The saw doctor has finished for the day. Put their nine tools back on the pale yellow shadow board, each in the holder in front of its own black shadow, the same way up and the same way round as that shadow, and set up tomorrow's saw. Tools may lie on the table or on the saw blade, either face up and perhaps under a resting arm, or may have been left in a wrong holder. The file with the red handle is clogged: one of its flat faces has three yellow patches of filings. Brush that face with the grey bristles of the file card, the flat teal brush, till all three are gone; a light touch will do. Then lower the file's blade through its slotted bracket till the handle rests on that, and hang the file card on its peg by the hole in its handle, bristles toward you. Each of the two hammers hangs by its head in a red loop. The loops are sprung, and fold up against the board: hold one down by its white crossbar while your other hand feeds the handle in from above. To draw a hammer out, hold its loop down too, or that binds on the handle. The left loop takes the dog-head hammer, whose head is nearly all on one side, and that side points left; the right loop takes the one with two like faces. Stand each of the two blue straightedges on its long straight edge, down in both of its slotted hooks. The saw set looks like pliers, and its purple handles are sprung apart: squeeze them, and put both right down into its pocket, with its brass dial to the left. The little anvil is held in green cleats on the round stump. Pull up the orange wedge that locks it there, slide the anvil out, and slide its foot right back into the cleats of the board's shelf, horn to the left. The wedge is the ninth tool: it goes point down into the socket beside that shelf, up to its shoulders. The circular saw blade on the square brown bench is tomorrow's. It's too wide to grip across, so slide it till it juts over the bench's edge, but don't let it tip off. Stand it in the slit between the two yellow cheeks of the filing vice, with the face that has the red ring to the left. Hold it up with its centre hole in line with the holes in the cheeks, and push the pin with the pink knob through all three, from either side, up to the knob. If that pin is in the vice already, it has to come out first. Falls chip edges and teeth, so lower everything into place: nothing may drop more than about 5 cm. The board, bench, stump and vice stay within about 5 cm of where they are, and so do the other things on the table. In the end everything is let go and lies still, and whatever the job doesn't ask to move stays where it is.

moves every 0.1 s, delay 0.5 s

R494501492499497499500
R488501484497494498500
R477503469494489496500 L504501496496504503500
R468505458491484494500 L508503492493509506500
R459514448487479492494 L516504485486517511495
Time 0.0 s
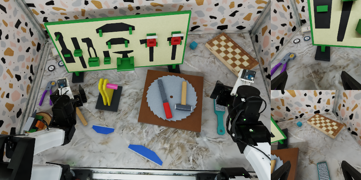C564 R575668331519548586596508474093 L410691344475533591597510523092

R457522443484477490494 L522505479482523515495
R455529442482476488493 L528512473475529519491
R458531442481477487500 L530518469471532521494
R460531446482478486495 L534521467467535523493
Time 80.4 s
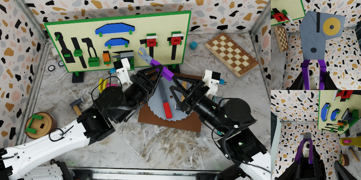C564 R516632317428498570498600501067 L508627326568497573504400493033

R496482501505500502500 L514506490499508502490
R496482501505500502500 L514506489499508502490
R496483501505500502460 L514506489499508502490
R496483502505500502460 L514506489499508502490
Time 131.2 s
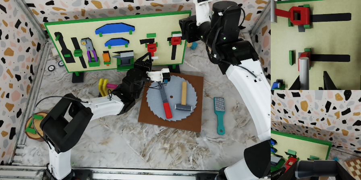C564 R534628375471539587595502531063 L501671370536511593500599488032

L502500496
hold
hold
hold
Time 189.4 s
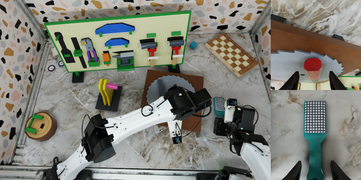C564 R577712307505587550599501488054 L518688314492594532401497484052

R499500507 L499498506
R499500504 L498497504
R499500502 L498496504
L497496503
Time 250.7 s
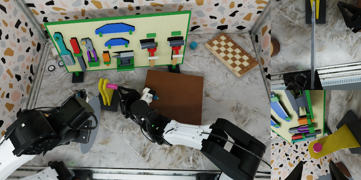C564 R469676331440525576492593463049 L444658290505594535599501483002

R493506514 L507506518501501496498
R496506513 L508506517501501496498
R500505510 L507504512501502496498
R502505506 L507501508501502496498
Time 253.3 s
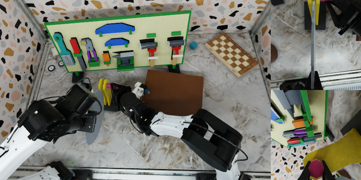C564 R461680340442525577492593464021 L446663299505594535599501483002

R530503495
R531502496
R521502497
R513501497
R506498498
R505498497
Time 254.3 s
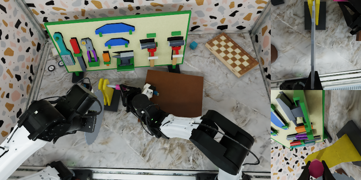C564 R470681339442525578491593464021 L446663299505594535599501483002

R499490500
R498488500502500503490
R498490501502500503490
R498494501
R498496501
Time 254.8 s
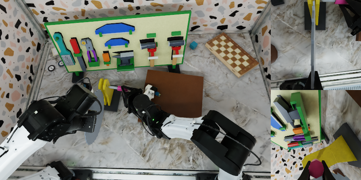C564 R472683338443528577494592462021 L446663299505594535599501483002

R498496501
R499497501
R499498501
hold
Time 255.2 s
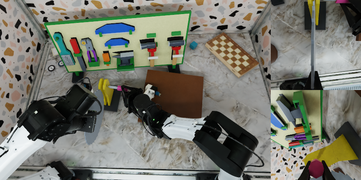C564 R472681338442527577493592462021 L446663299505594535599501483002

hold
hold
hold
hold
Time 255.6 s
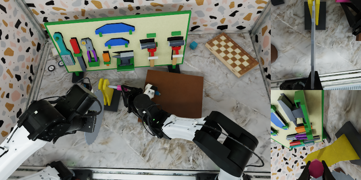C564 R471681338442526577492593463021 L446663299505594535599501483002

hold
hold
hold
hold
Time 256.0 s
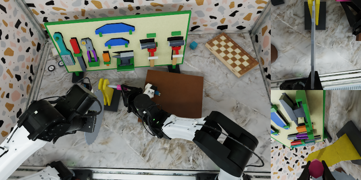C564 R471680338441525577491593464021 L446663299505594535599501483002

L500501502
L499501504
L500501506
L500500508
L502499510
L502499512
L503498513
L504498515
L505498513502501498498
L506498512503500497498
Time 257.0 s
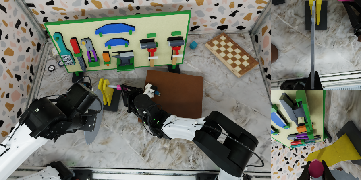C564 R471680338441525577491593464021 L445663300504594534599502484002

L506498512504500497498
L506497512505500497498
L506497512505500496498
L506497512505500496498
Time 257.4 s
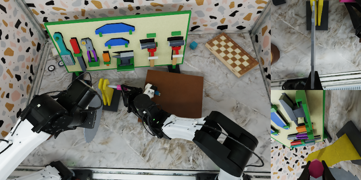C564 R471680338441525577492593464021 L445663301503595532599503484002

L506497511505500497498
L506497511505500497498
L506497511505500497498
L506497506505500497498
L506497502505500497498
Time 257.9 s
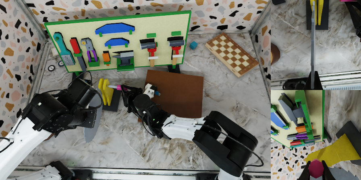C564 R471680338442525577492593463021 L444664301503595531599503483002

L506498499505500497498
L504498498505499497498
L504497499504499497498
L503497501504500498498
L503498502503500498498
L503498503503500498498
L503498503503500498498
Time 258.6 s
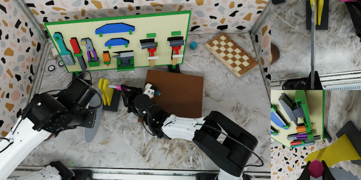C564 R471680338442525577492593463021 L445664301503595531599502484002

L503498503503500498498
L504498503503500498498
L504498502503500498498
L504498503503500498498
L503498503503500498498
L503498503503500499498
L503498503
L503497503
L497502494497500501498
L495505487494501502498
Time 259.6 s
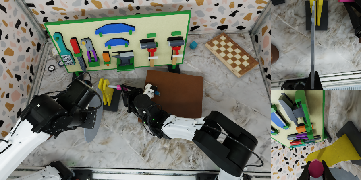C564 R471680338442525577491593463021 L445664301504595532599502484002

L495505486493501502498
L495505486493501502498
L495506487493501502498
L496505489494501502498
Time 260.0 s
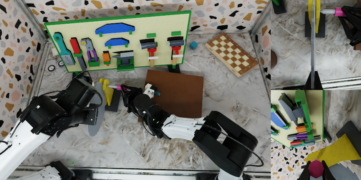C564 R471680338442525577491593463021 L447662305506591540599499485002

L496503492496501502498
L497502496498500502498
L498501499
hold
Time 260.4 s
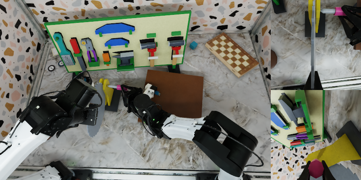C564 R471680338442525577491593463021 L447662305506592539599499485002

hold
L499500502
L499500502
L499500502
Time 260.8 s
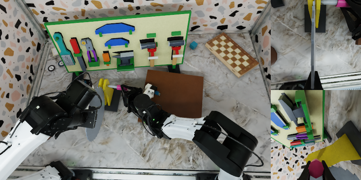C564 R471680338442525577491593463021 L446663302506594535599500484002

L499500502
hold
hold
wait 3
L501499504
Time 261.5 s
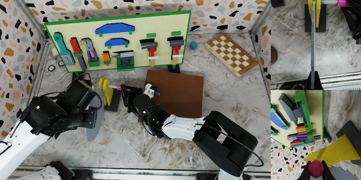C564 R471680338442525577492593463021 L446663302505594535599500484002

L502499506500501500498
L502499508
L503498510
L504496512
L504496514
L504496515
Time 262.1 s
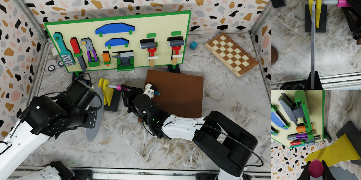C564 R471680338442525577492593463021 L446663302505594535599501484002

L504496514
L503496512
L503496513
L504496514
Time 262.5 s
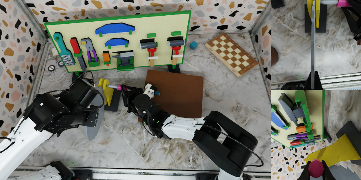C564 R471680338442525577492593463021 L446664303504594534599502483002

L504497516501500497498
L504497517502500497498
L504497518502500497498
L504496517502500498498
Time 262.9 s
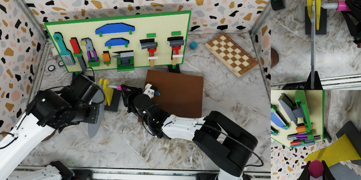C564 R471680338442525577492593463021 L447664306503594534599502483002

L504495516
L504495515502500498498
L504495516503500498498
L504496518503500498498
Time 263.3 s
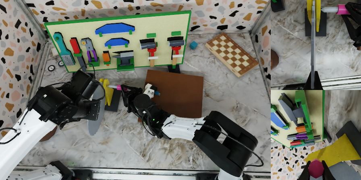C564 R471680338442525577492593463021 L447664309504594533599502483002

L504496521503500498498
L504496523504501498498
L504496523504501498498
L504495522505501498498
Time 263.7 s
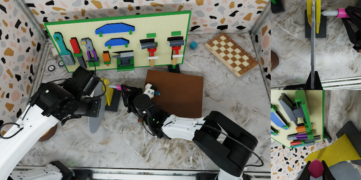C564 R471680338442525577492593463021 L448664310503595532599502484002

L504495522505501498498
L504494523505501498498
L504494521505500498498
L504494522505500498498
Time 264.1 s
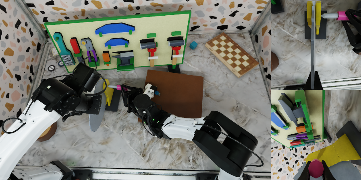C564 R471680338442525577492593463021 L448664313504595531599502484002

L504494523506500498498
L504494525506501498498
L504494525506501498498
L504494526506501498498
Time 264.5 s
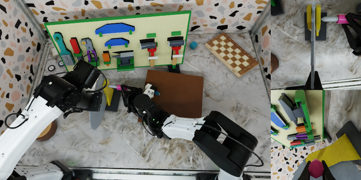C564 R471680338442525577492593463021 L448664315504595530599501484002

L504494526506500498498
L504493526506500498498
L504493526507500498498
L504493526507501498498
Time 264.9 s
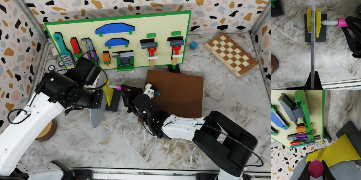C564 R471680338442525577492593463021 L449664317504596529599501484002

L504493526507501498498
L504493527507501498498
L504493528507500498498
L504493528507500498498
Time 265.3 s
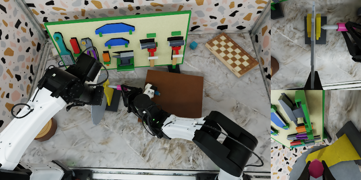C564 R471680338442525577492593463021 L449664320503596529599501484002

L504493528507500498498
L500500500500500500498
L500500500
hold
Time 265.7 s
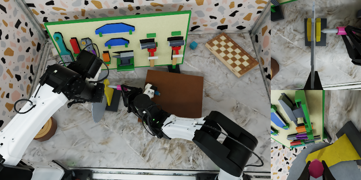C564 R471680338442525577492593463021 L449664322504596529599501484002

hold
L497500502500500498498
L496499505501500497498
L498499507501500497498
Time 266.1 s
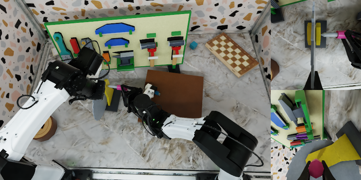C564 R471680338442525577492593463021 L450664324503596528599501484002

L499498509502500497498
L500498509
L500498510
L501497512502500498498
L501497514503500498498
L501496515503500498498
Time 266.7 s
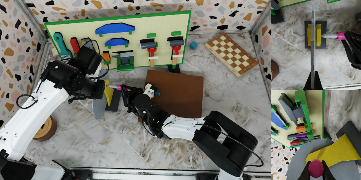C564 R471680338442525577492593463021 L450664325504596529599500484002

L501496514503500498498
L502496515503500498498
L502496515503500498498
L502496516503500498498
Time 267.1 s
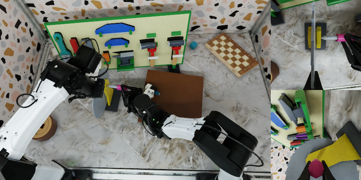C564 R471680338442525577492593463021 L450664326505595530599500483002

L501495516503500498498
L501495514503500498498
L501496511503500498498
L501497509
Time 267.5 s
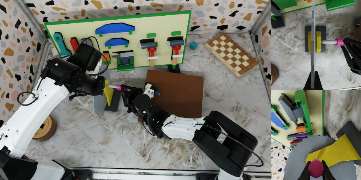C564 R471680338442525577492593463021 L450664329505595532599500483002

L501497508
L500498507
L500498506
L500498506
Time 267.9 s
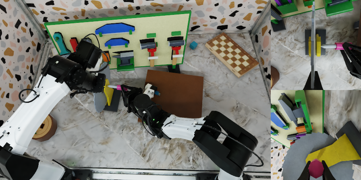C564 R471680338442525577492593463021 L450663332506594533599500483002

L501498506
L501498505
L501498504
hold
hold
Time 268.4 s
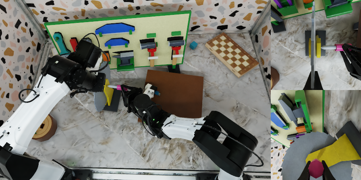C564 R471680338442525577492593463021 L450663332506594534599500483002

hold
hold
hold
R498500499
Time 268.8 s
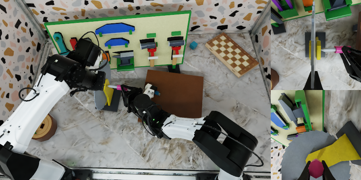C564 R471680338442525577492593463021 L451663334507593535599499483002

R497500499
R496500499
R495500500
R495499501
R494498502
R496498501
R497499500
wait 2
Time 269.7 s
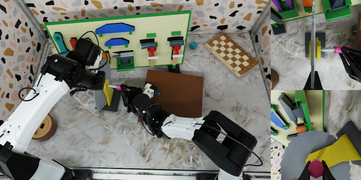C564 R471680338442525577492593463021 L451662334507593535599499483002

hold
hold
hold
hold
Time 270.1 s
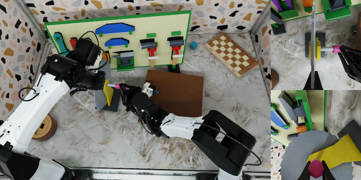C564 R470680339441525577491593463021 L451662334507593535599499483002

hold
hold
hold
hold
R497500498
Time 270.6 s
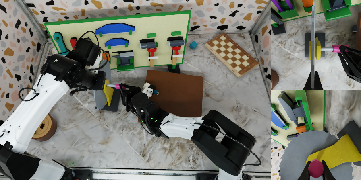C564 R470680339442525577492593463021 L451662334507593535599499483002

R495499497
R495499496
R494499498
R493500500
R494500500
R494500499
R493500499
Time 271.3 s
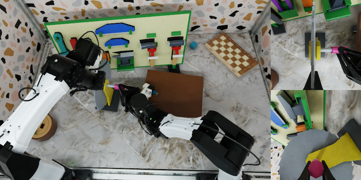C564 R468680338442525578491593464021 L451662334507593535599499483002

R492500499
R491500499
R491499498500498500490
R491499498
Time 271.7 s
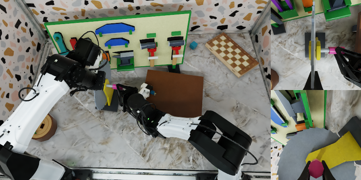C564 R467679339442525578491593464021 L451662334507593535599499483002

R490499498
R489498497500497501490
R489498497500497501490
R489497496500497501490
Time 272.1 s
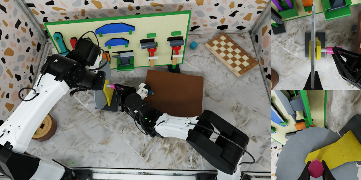C564 R464679339443525578491593464021 L451663334507593535599499483002

R488497495500496502490
R489496495500496502490
R490496494500496502490
R490496494501496502490
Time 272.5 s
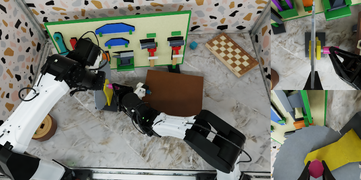C564 R462679339442525578491593464021 L451663334507593535599499483002

R491496494501496502490
R492496494501496502490
R492496494501496502490
R492496494501496502490
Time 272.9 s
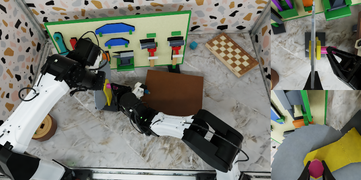C564 R461679340442525578491593464021 L451663334507593535599499483002

R492495494501496502490
R492495494501496502490
R492496494500496502490
R493496495500496502490
R495497496500498501490 L500501500
R497498498500499500490 L500502500
R497498498500499500514
R497498498
R497498498
R506502505500503499490 L500502499
R513506510499505498490
R512506509499505498494
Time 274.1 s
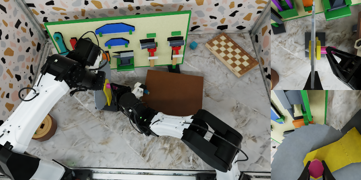C564 R460679340442525578491593464021 L451663334507593535599499483002

R510506508499504498500 L500502499
R509506506499503498500
R507506503499503498500
R506506502499502498522 L499500499499500500518
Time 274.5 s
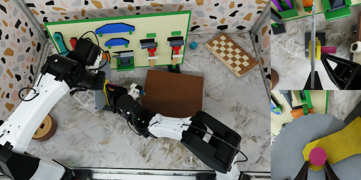C564 R456677336437523575491593464024 L451663334507593535599499483002

R506506502499502498522 L499501499499500501518
R505505501499502498528 L499501498499500501534
R503503501499501498517 L498502496498500501521
R503500497500501499509 L497492492498500501511
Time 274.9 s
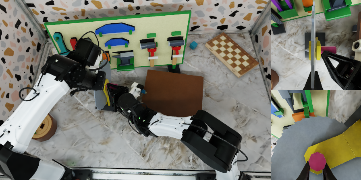C564 R457678338439523576491593464024 L451663334507593535599499483002

R505498494 L497482488
R508494489 L496472485
R510488485 L496466484
R512477481501499503500 L495467480497500501500
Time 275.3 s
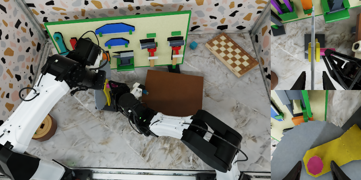C564 R459679339441525577491593464057 L451662335508593537599498483034

R512470478502499504500 L495469478496500502500
R510470477502498504500 L496481480495500502500
R510475477502499503500 L497493484495499503500
R508482482 L497504488494499503500
